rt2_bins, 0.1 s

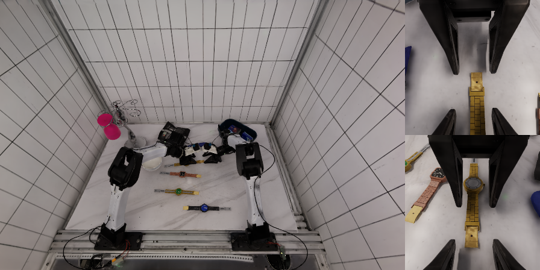R 426 -88 24, -14 84 -53, 99 16 -1, 43. L 417 -21 29, 10 -69 -71, -99 -14 0, 42. Camera -141 -83 891, 66 1 -75, 0 -100 -1

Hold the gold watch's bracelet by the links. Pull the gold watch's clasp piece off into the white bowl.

0 128 128 125 128 128 128 136 128 128 125 128 128 128 138
